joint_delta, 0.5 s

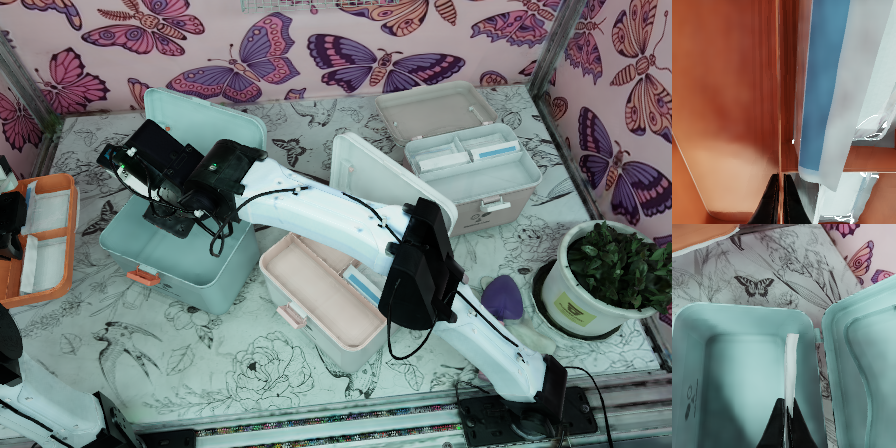R joints 61 139 142 -51 16 -9, 337 215 191, 54 44 -72, 80 -52 29, 1. L joints 25 95 94 -90 -1 17, 261 429 196, -1 0 -100, 14 -99 0, 2. Camera -128 5 782, 55 -6 -83, -10 -99 0

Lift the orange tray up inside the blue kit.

R488603526518487501499 L500500500500500500498
